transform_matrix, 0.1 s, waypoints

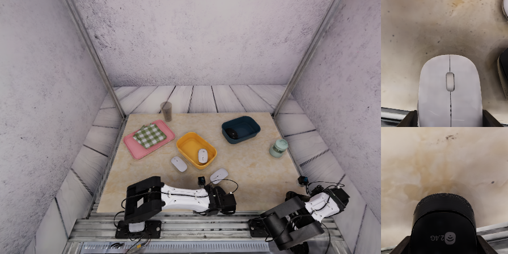R 101 -436 61, 33 -5 -94, -23 -97 -3, 61. L 106 6 54, 34 7 -94, 15 -99 -2, 61. Camera -124 63 885, 65 0 -76, -1 -100 -1
right matrix: 0.917 -0.226 0.329 0.101 -0.221 -0.974 -0.052 -0.436 0.332 -0.025 -0.943 0.061; gripper: 0.061
left matrix: 0.930 0.148 0.337 0.106 0.131 -0.989 0.071 0.006 0.344 -0.021 -0.939 0.054; gripper: 0.061

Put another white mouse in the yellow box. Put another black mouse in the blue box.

right matrix: 0.916 -0.227 0.331 0.101 -0.217 -0.974 -0.069 -0.439 0.338 -0.008 -0.941 0.066; gripper: 0.055
left matrix: 0.930 0.153 0.335 0.107 0.142 -0.988 0.056 0.005 0.340 -0.005 -0.941 0.063; gripper: 0.056
